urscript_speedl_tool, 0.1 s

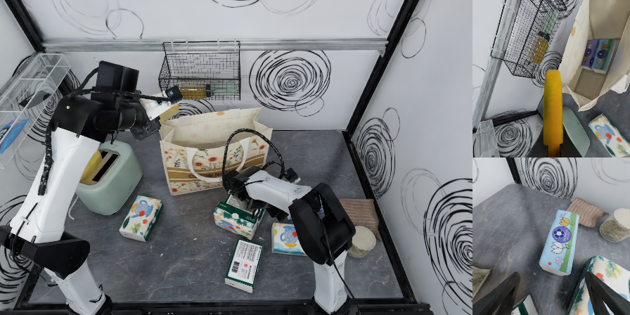R 167 754 463, 72 57 39, 48 0 -88, 84. L -211 471 537, 16 64 75, 47 62 -63, 9. Camera 879, 0 77 64, 100 -1 0

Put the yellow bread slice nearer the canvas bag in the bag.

speedl(in_tool([0.000, 0.000, 0.000, 0.00, 0.00, 0.00]), a=5) # right
rq_move(27) # right
speedl(in_tool([0.133, 0.055, 0.041, -0.03, 0.18, 0.42]), a=5) # left
rq_move(248) # left
